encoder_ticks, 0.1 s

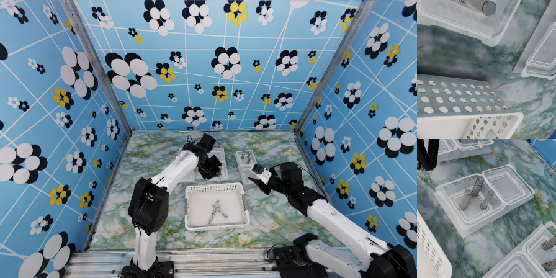R joints 16 58 33 -7 -21 -34, 298 -164 180, 67 55 -50, 73 -61 30, 34. L joints -35 115 99 -54 24 -63, 342 -11 145, 2 -51 -86, 40 -79 47, 15. Camera -74 84 878, 66 -7 -75, -10 -99 1
2225,2708,2422,1968,1812,1666,34,1655,3352,3179,1432,2320,1333,15

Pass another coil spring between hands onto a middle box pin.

2270,2735,2433,1995,1848,1684,35,1700,3405,3266,1345,2446,1274,0
